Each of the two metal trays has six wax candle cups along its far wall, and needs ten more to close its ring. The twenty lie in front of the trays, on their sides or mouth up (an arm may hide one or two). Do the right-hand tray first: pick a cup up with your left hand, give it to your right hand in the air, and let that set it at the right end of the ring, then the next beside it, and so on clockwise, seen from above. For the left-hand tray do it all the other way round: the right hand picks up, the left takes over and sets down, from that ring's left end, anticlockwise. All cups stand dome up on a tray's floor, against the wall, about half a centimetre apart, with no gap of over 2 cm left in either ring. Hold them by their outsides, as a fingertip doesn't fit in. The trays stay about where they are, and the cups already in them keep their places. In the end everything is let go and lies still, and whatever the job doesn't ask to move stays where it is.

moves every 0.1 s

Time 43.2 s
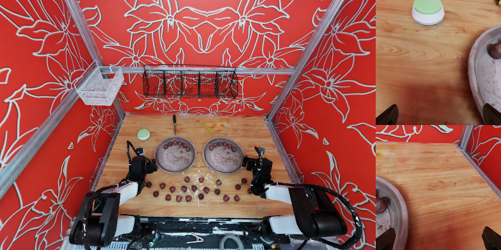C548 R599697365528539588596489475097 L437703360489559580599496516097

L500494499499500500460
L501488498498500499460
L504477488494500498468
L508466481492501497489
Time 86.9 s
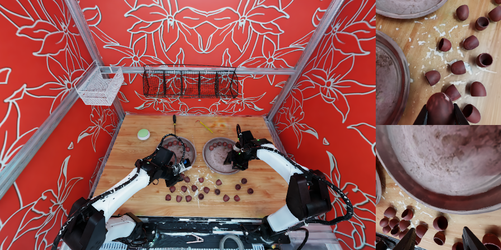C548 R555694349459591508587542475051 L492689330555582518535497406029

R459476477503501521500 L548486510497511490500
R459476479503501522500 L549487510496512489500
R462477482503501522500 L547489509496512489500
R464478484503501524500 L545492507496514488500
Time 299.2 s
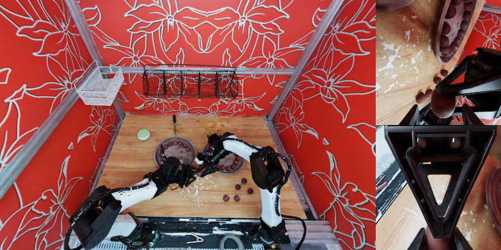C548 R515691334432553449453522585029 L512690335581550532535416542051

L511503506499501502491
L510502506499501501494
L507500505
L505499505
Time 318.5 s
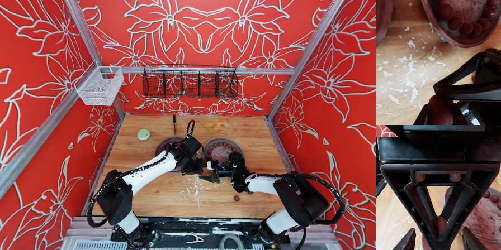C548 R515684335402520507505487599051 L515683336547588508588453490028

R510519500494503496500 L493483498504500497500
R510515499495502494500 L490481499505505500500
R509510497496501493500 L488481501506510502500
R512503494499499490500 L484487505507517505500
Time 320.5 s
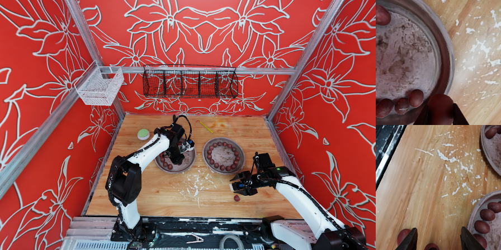C548 R555689318435575507476471593047 L488691353521598502554490416028

R528525477502491476500 L482517506508528513500
R521522480500494481500 L486515503505521510500
R516524482499494482500 L488517501504519510500
R513523484499495483500 L489518499503518510500
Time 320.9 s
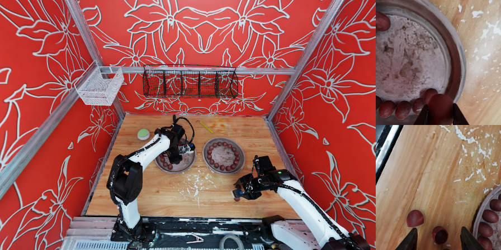C548 R561694315451587508464471589047 L485693355513599506534501406028

R512523486499495484500 L490518498503518510500
R511521490500497486500 L491517497502515508500
R509518492500498489500 L494515496502513507500
R507517493500499491500 L495515496501511506500
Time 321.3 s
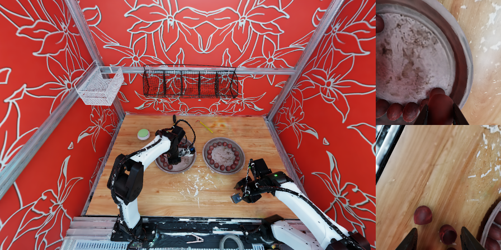C548 R563699313461592508456473586047 L483696356508599508522506403028

R506516493499499492500 L496514496501510506500
R506515494499500492500 L495514496501509506500
R506514494499500493500 L495513495500508505500
R505511493498500494500 L495512495499506504500
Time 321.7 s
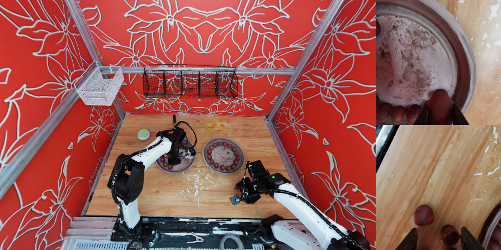C548 R563701313466593510454474585047 L483698356506599510515509402028

R505509493497501496500 L496510495499504504500
R504507493497501497500 L496509495499503503500
R504507492496501498500 L496509494498503503500
R504507492496500498500 L496509494498502503500
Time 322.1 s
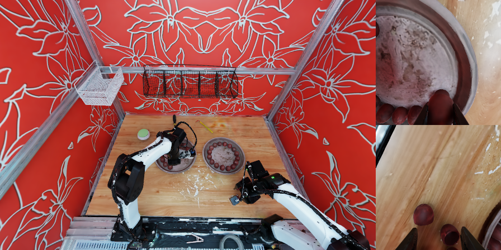C548 R563702314467594511453474585047 L483698356505599510513509401028

R504507491496500498500 L496507494498502503500
R503506492496500498500 L498505496
R503505494497500498500 L499502498
R502503495
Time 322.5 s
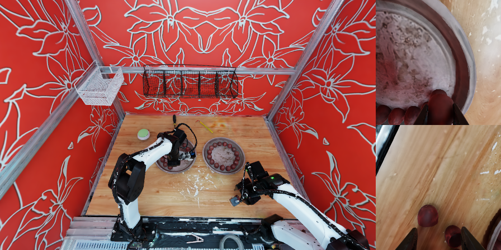C548 R564703313468594509453476585047 L482700355503600509512508401028

R501502496
R501501497
hold
hold
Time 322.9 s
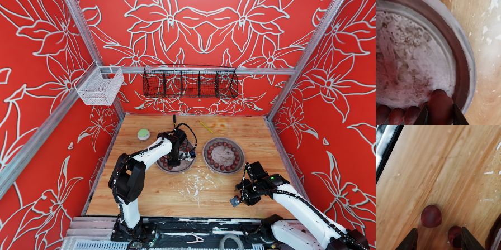C548 R564703312469595508453477585047 L482700355503600509511508401028

hold
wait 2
R499507500495500498495 L502508500498500501500
R499514499491500497495 L504514499496500502500
R499515500491500497500 L505516499495500502500
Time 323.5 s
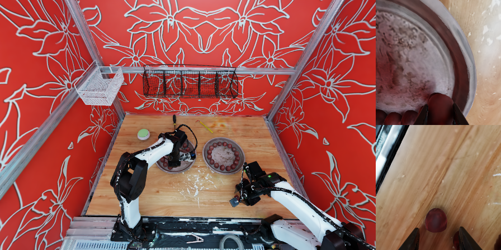C548 R565706310471596500452486587043 L483703354501600505511505401028

R499512503493500497500 L504513500496500502500
R498507506497500499500 L503507503
R497506507497500499500 L503503505499499500500
R497505508498500499500 L503503505
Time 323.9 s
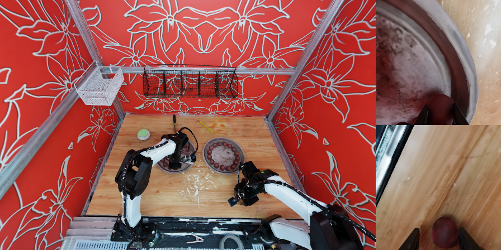C548 R565711309475596491452496588043 L483708353499600501510501401028

R497504508497500499500 L503504505499499500500
R497503510498500499500 L503503505
R496501511 L503502505499499500500
R496499511 L503499505
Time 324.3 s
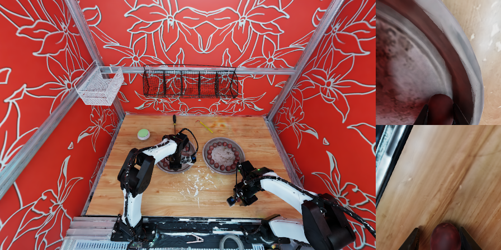C548 R565713308477596485452502588043 L483711353498600499510499401028

R496497510 L503497505
R497496510 L503496504
R497496509 L503497504
R497496509 L503496504
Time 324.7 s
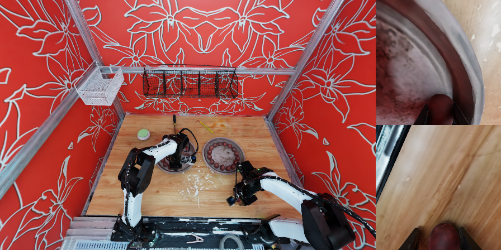C548 R565714309477596485452502588043 L483711354498600499510499401028

R497496509 L503496504
R497496508 L502497504
R498498505 L501497502
R499499502
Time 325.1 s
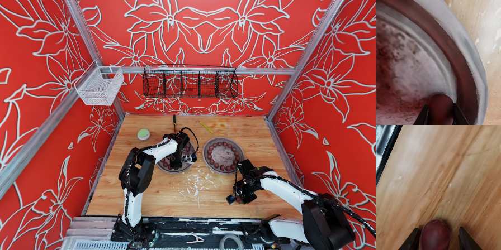C548 R565713311476596488452499588043 L483710355498600500510500401028

hold
hold
hold
hold
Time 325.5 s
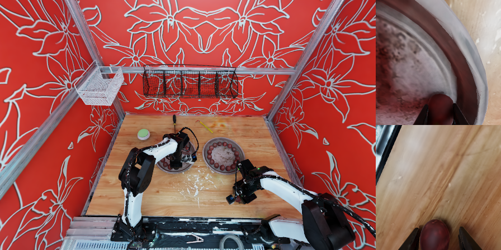C548 R564713311476596488452499588043 L483710355498600500511500401028

hold
hold
hold
R500500500499500500481 L501500499500500500514
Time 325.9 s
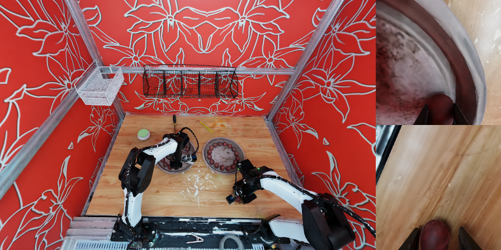C548 R564713311476596488452499588038 L483710355498600499511499401030

R501500500499500500481 L501500499500500500511
R501500500499500500490 L500500500500500500506
R501500499
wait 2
R500499499500500500506 L500499500
L500498500
R500488499507500503500 L500488500503500498500
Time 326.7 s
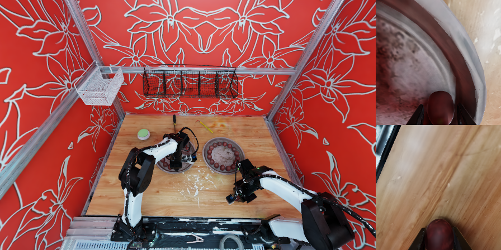C548 R564712311476596488452499588028 L483710355498600499511499401039

R500478500514501505500 L500478501506500497500
R500470500518501507500 L501469500507499494507
R501470496517501507500 L502462500508498492507
R501479494510502506500 L504467496502495489510
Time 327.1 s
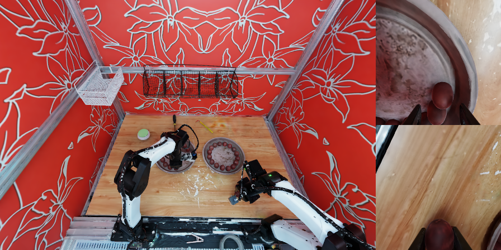C548 R564702313469594509453476585028 L485703355503600504511504401047

R500486494504504505500 L506476493496492488507
R493487497500508507500 L510482490490489487500
R485483502498512510500 L515482489487488485500
R472477509500515513500 L520482487486488485500
